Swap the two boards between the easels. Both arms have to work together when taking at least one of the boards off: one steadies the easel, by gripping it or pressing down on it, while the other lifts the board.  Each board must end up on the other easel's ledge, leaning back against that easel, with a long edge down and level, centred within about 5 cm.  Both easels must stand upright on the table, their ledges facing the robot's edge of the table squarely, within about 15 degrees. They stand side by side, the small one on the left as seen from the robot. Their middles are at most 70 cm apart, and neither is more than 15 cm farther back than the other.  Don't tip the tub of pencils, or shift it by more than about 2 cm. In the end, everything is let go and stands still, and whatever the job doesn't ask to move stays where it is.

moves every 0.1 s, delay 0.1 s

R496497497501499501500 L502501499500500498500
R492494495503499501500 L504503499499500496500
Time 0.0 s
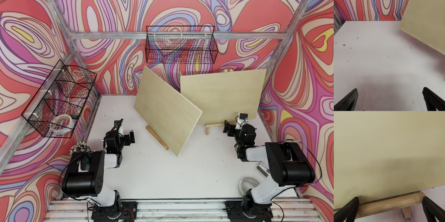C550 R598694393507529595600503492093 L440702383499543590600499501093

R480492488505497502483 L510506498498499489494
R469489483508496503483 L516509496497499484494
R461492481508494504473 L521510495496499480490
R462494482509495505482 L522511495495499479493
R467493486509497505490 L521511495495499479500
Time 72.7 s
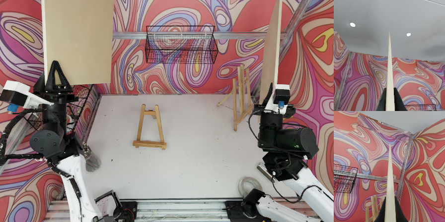C550 R586586353520460589592477468008 L431560344513423563597497477008

R487479494511491499493
R489478493511492500493
R491476492511492501493
R492477492511493501493
R494478492510494502493
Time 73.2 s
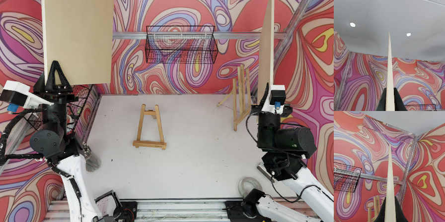C550 R583587353516458590592474472008 L431560344513423563597497477008

R497479491509495502493
R501482491508497503493
R504485492506499503493
R504491495504500503493
R503497498
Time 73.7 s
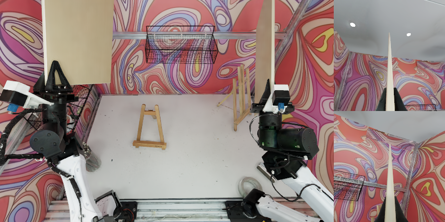C550 R582581351512451586594479474008 L431560344513423563597497477008

R501502501
R500504502
R500504502
R500504502
R500504502
R500504502
R500504502
R500504502
R501504502
R501504502
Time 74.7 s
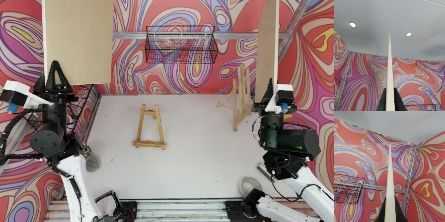C550 R582581351513450586594479474008 L431560344513423563597497477008

R501503501
R500502501
hold
hold
hold
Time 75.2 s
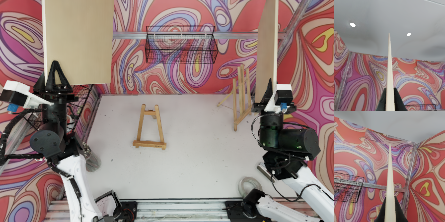C550 R582581351513451586594479474008 L431560344513423563597497477008

hold
R499499499501498499493
R498497497502496499493
R496492492504491498493
R492487488507486497493
R485482483510479495493
R480478480511474494493
R474478478510470493493
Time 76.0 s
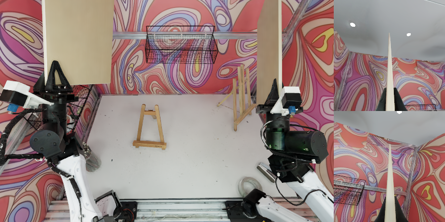C550 R584578348504446584596478481008 L431560344513423563597497477008

R471478476509468493493
R469479474508467494493
R469481472507467494493
R470484471505468495493
R472486470504469495493
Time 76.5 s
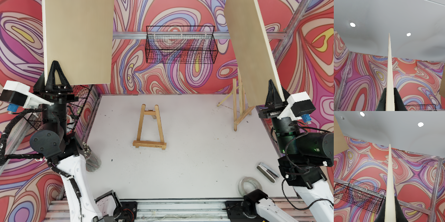C550 R574575343470443577594470514008 L431560344513423563597497477008

R473489470502470495493
R475491471501472494493
R477494471499473494493
R479497473498475494493
R480502476497477493493
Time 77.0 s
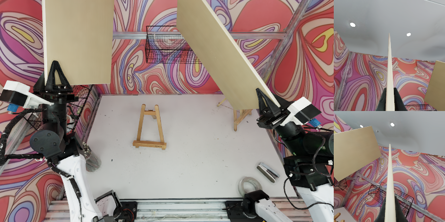C550 R564577335438452562579462549008 L431560344513423563597497477008

R480506478496478493493
R482509481495480493493
R484512484494481493493
R486515489492482493493
R487519496490484492493
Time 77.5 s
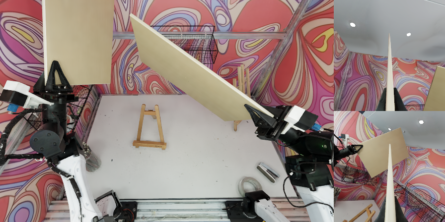C550 R555583326415466541553457573008 L431560344513423563597497477008

R488524505488485492493
R488527511486486493493
R489530519484487494493
R489532524482488494493
R488534531481489495493
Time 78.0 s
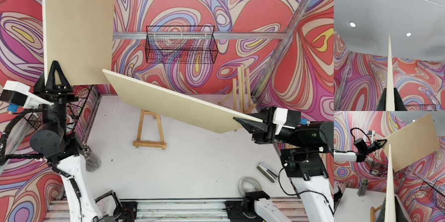C550 R549594326403484520524464590008 L431560344513423563597497477008

R487535536480491496493
R491526531484496498493
R490524532484498499493
R487524534484498499493
R486523533485499499493
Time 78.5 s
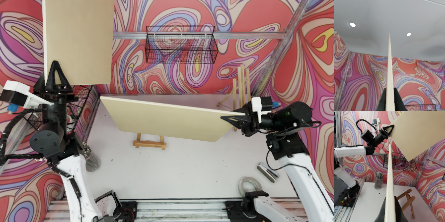C550 R545605336400493507508480598008 L431560344513423563597497477008

R483526540482500499493
R482525542482501499493
R481524542482502499493
R479522543482503498493
R478518543484504498493
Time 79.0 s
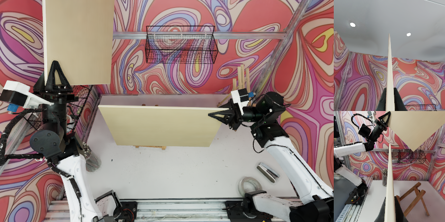C550 R538617348400497499499501600008 L431560344513423563597497477008

R478515542485505499493
R476516544484507498493
R475518545484508498493
R478512540486509498493
R479511538487510499493
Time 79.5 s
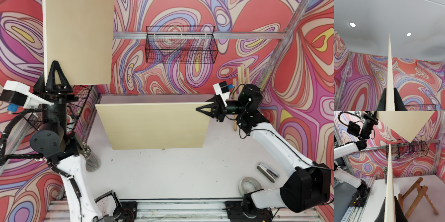C550 R529624361400499498497515599008 L431560344513423563597497477008

R481508535488510499493
R481507533489509499493
R486505528491508499493
R488503525493508499493
R490502522493508499493
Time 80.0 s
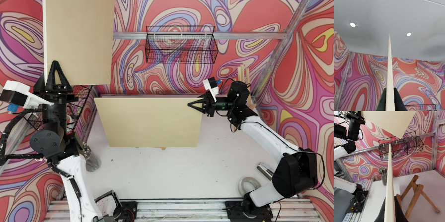C550 R523627369400500501501523597008 L431560344513423563597497477008

R489501520494507500493
R490503519493507499493
R490504519493507499493
R492502517494507499493
R492502517494507499493
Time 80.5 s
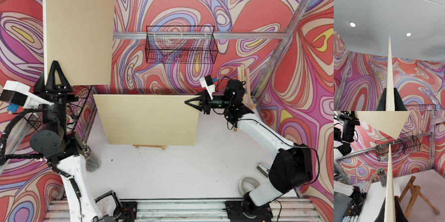C550 R520627372400500503503525597008 L431560344513423563597497477008

R492503517493506499493
R493503516493506499493
R494504514493506499493
R496503512494506499493
R496502511495505499493
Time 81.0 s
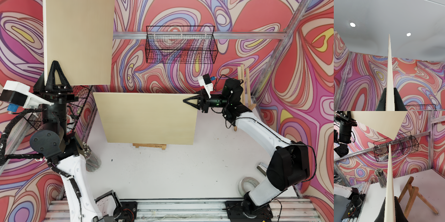C550 R519628374400500504504526596008 L431560344513423563597497477008

R496502510495505499493
R496502510495505499493
R497503509495505499493
R499503507496504500493
R500502504497502500493
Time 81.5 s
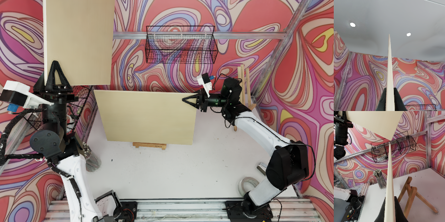C550 R518628376400501508508530595008 L431560344513423563597497477008

hold
hold
hold
hold
R500501501
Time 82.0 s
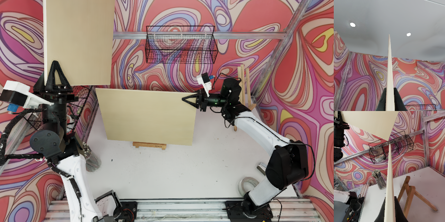C550 R518628377400501509509532594008 L431560344513423563597497477008

R500503504
R500508510500499501493
R501510515500499501493
R502511520500499502493
R503511520500498503493
R504509519501498503493
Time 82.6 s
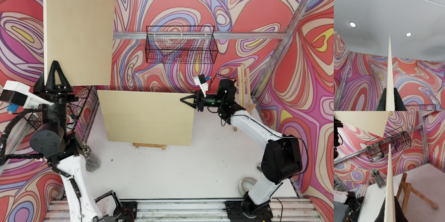C550 R517636383400502509509537592008 L431560344513423563597497477008

R505507517502497503493
R504505512503497503493
R504503508503497503493
R504504505502497502493
R503504503501498502493
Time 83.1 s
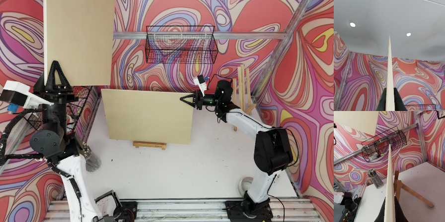C550 R518641389400501509508539592008 L431560344513423563597497477008

R503503502
R503503502500499501493
R504505503
R504507503499499500493
R504507504498499500493
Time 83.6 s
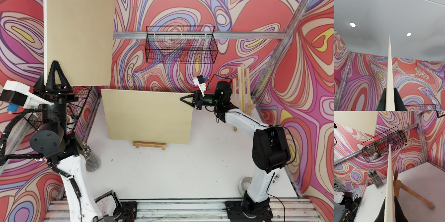C550 R518643390400500508507540591008 L431560344513423563597497477008

R504506505
R503505504498499501493
R503505504
R503504502
R503503501
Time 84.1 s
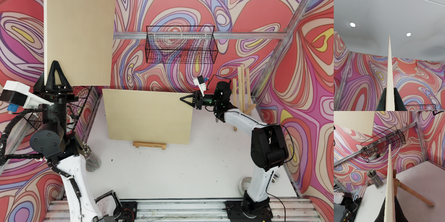C550 R518644392400499508507542590008 L431560344513423563597497477008

R503502500
R503502500
R502502500
R502502500
R502502500
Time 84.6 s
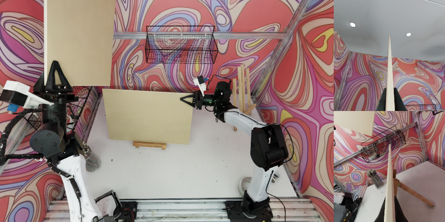C550 R518644392400499508506542590008 L431560344513423563597497477008

R502502500
R501502500
R501502500
hold
hold
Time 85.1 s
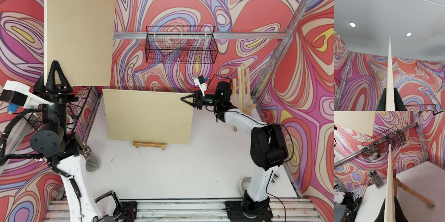C550 R519644392400499507506542591008 L431560344513423563597497477008

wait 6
R500502500499500499528
R500502500499500499528 L500500500500501499493
R504502499499500499521 L500500500499503498493
R509502499 L499500500499505497493
R521503499 L500500500499507494493
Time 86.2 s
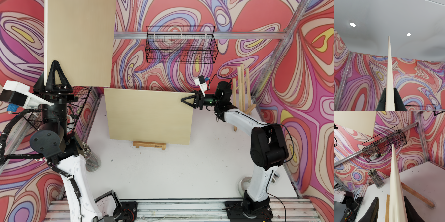C550 R520644392400499506505542591035 L431560344513423563597496475008

R531503497 L500500500498509493493
R540502495499501499506 L500500500498511492493
R543498492500501500506 L500500500498512491493
R532496491 L501500500498510492493
R530492495502502499505 L501500500498510493493
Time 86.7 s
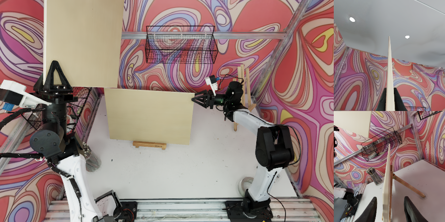C550 R536644394401499510509541591041 L431560344513423563593487466008

R531490501502504498505 L500500500498510492493
R529490502501505498500 L500499500498510493493
R531486507502508498507 L500499500498510492493
R533483511503510497507 L501499500498511492493
R533481512504512496500 L501499500498511492493
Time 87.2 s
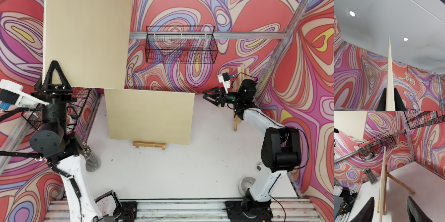C550 R548641397402500518517536592052 L431560344513423563588479457008

R535480512504513495506 L500499500498511492493
R535482511504514495506 L501499500498511492493
R535485512503515495500 L500499500498511492493
R536489513502515494507 L500499500498511493493
R538490513501516493507 L500500500498511492493
